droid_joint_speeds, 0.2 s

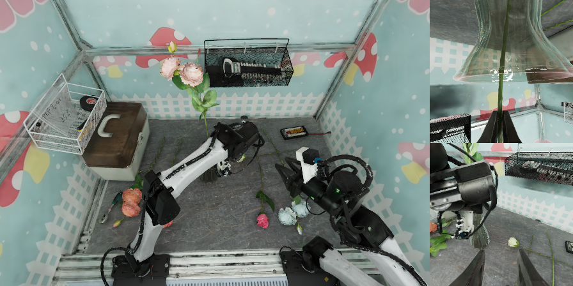R joints 32 31 48 -26 -2 -1, 215 -171 342, 83 54 -18, 54 -84 0, 37. L joints -51 121 126 -82 -54 109, 375 54 260, 71 41 -58, -47 88 4, 4. Camera -126 52 889, 61 -2 -79, -2 -100 1

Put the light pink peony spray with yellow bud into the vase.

[0.00, 0.00, 0.00, 0.00, 0.00, 0.00, 0.62, 0.01, 0.00, 0.03, -0.02, 0.02, 0.01, 1.00]
